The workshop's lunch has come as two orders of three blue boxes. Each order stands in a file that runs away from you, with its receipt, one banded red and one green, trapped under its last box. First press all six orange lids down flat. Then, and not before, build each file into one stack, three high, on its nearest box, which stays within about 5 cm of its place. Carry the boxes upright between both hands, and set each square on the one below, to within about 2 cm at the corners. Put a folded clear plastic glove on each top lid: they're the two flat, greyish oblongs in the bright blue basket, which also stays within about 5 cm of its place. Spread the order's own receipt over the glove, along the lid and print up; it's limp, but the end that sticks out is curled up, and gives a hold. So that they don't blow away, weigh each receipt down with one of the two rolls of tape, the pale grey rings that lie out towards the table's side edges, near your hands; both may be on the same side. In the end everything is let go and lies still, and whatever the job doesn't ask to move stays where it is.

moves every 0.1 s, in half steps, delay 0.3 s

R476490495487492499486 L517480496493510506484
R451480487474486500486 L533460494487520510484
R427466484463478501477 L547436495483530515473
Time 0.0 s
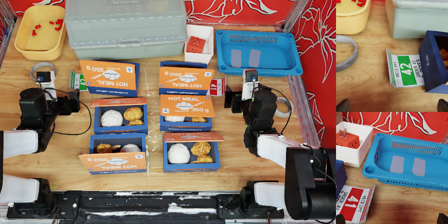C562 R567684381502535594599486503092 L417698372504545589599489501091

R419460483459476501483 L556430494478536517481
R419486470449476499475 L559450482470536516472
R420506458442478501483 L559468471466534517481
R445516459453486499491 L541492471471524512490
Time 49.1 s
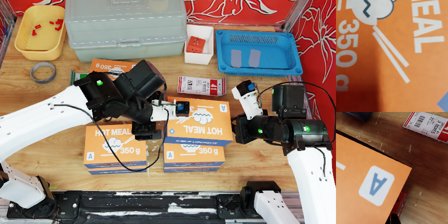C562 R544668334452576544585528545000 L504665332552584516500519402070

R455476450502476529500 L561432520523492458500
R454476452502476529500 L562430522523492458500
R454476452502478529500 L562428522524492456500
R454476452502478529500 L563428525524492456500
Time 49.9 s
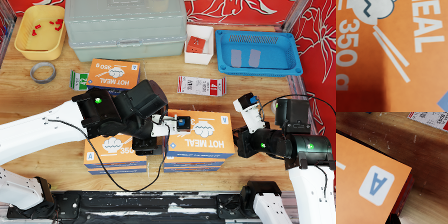C562 R544669327451575543584528547000 L504666324552584517502519402070

R454472469502478529500 L563424542524494456500
R454472469502480529500 L563424542524494456500
R454472469500480528500 L563424542524494456500
R454472469500480528500 L563424542524494456500
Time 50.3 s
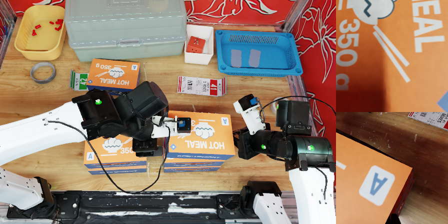C562 R544669327451575543584528547000 L504666324552584517502518402070

R454472469500480528500 L563424542524494456500
R454484480500478526500 L556450550523492458500
R454496491501478524500 L549478556524488460500
R454504491499478523500 L549492556524490462500
R458502488501480524500 L549492556523490464500
R465500486503486520500 L542488551521490469500
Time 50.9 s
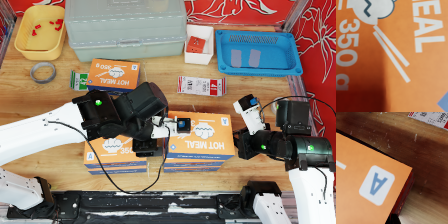C562 R544671327450576542583529547000 L504669324552584517503518402070

R472502485502488518500 L533492547518490475500
R488496493503494508500 L510498547515488489500
R504498500503502497500 L488506547513484501500
R528498500502506490500 L468506539512484509500
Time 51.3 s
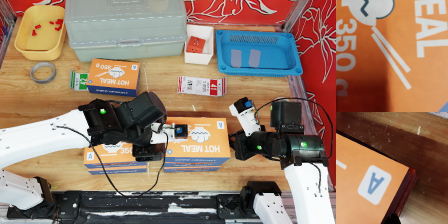C562 R543675327449576539582530548000 L503677324551584517504518402070

R548498499503512482500 L446512534508484518500
R553490491502512484500 L441496530508484518500
R548480482501508486500 L440478521507488516500
R529456488497502490500 L447454520507492509500
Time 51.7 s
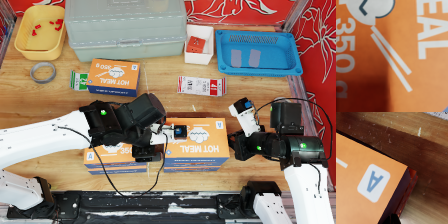C562 R545676328451577541584529547000 L502678325550585518504518402070

R509438493494498498500 L448438523507496505500
R498440521485508500500 L437464540504496506500
R495452541476520501500 L424494552502498507500
R495468556466532499500 L414520559500500511500
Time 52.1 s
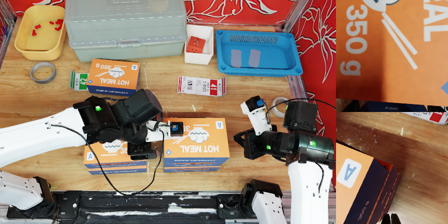C562 R551670329456578543587526542000 L499672326548585519506518402070

R504474571465544497500 L415530557500502511500
R502480576466550493500 L418534549500506511500
R496484576469552492500 L420534546501508509500
R485492570471552493500 L420532546499508508500
